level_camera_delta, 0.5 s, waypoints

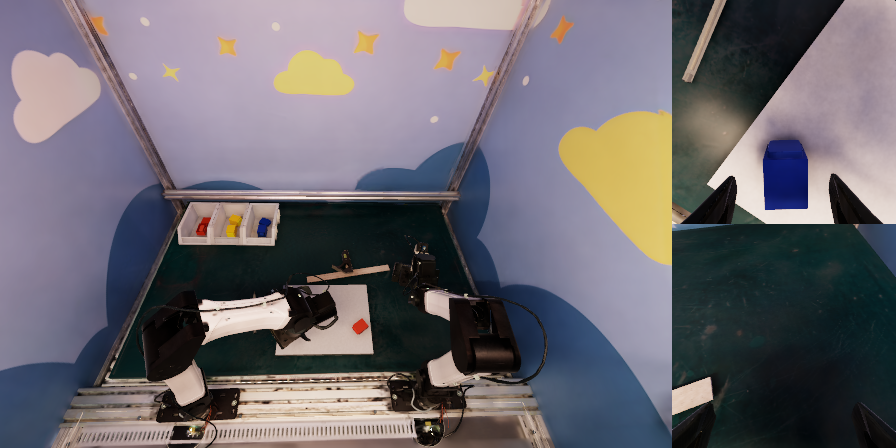R 288 831 537, 13 62 77, 98 2 -18, 97. L -113 833 327, -20 94 27, 78 -1 63, 66. Camera 891, 2 74 67, 100 -3 0

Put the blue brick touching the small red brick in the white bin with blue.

R500500500500500500500 L499514504499499502501
